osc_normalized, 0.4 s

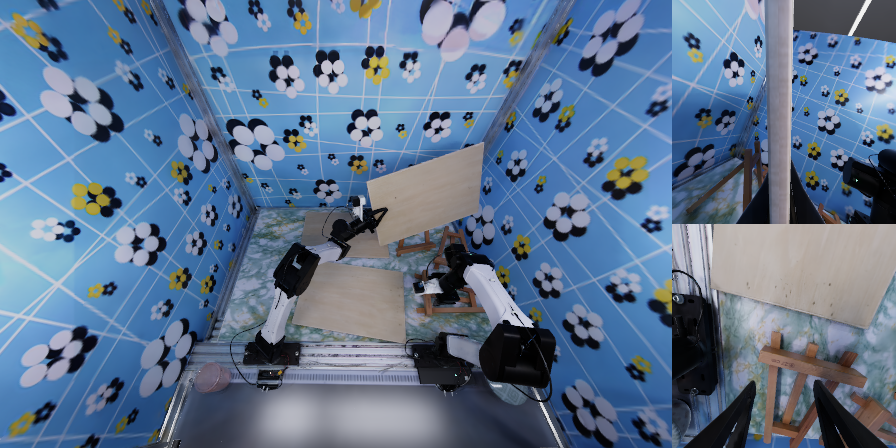R 179 -292 120, -3 20 -98, 100 9 -1, 60. L 440 -113 315, 36 -84 40, -91 -21 37, 8. Camera -114 48 905, 64 3 -77, 1 -100 -3

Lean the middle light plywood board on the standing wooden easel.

[0.000, 0.000, 0.000, 0.000, 0.000, 0.000, -0.29, 0.120, -0.016, -0.291, 0.129, 0.137, -0.058, 1.00]
